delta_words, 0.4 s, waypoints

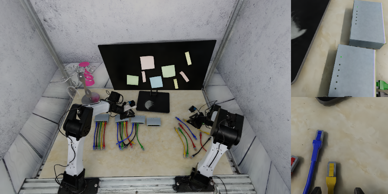R 310 847 542, -57 66 49, 63 -3 78, 34. L -94 823 572, 77 63 10, 14 -2 -99, 14. Camera 877, 0 74 67, 100 1 0

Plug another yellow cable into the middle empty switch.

R left 4 down 17 near 9 tipnear 2 tipleft 1 open 1 L up 1 away 1 tipaway 0 close 1
